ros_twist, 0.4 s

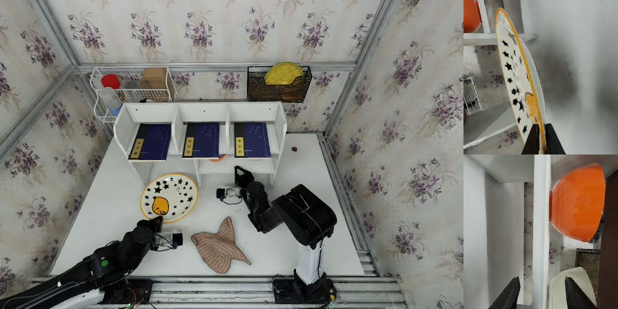R 402 -88 121, 93 36 -11, 10 3 99, 44. L 207 192 101, 86 -17 -47, -47 8 -88, 5. Camera -138 -65 864, 65 0 -76, 0 -100 0

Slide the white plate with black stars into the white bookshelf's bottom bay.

right_twist: {linear: {x: -0.001, y: 0.001, z: 0.000}, angular: {x: 0.00, y: 0.00, z: 0.00}}
right_gripper: {position: 0.045}
left_twist: {linear: {x: 0.001, y: 0.000, z: 0.001}, angular: {x: 0.00, y: 0.00, z: 0.00}}
left_gripper: {position: 0.000}
